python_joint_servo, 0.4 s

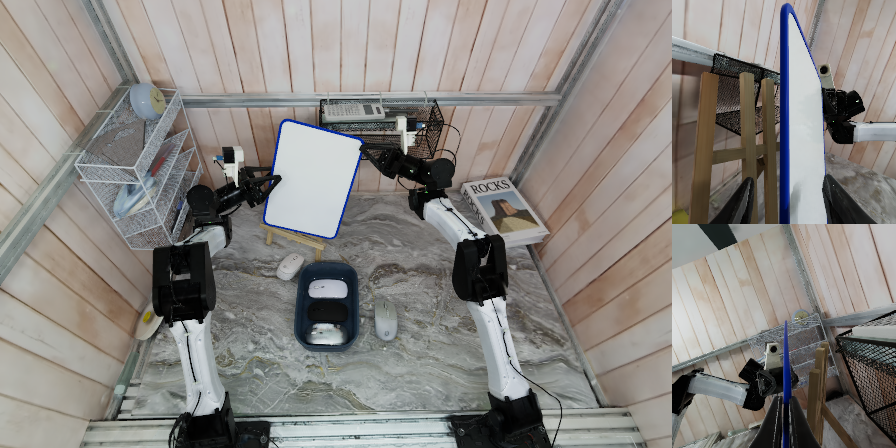R joints 13 148 132 63 -60 64, 563 -28 358, 16 92 36, 93 -2 -37, 4. L joints 6 129 91 72 68 -47, 543 204 295, 40 -90 20, -90 -35 25, 49. Camera -104 60 881, 63 -2 -77, -3 -100 0
right.servo_j([0.235, 2.589, 2.295, 1.097, -1.039, 1.123])
right.gripper.move(0.004)
left.servo_j([0.109, 2.250, 1.580, 1.264, 1.190, -0.818])
left.gripper.move(0.049)

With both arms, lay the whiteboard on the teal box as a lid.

right.servo_j([0.236, 2.584, 2.286, 1.095, -1.037, 1.124])
right.gripper.move(0.000)
left.servo_j([0.108, 2.248, 1.580, 1.264, 1.190, -0.817])
left.gripper.move(0.044)
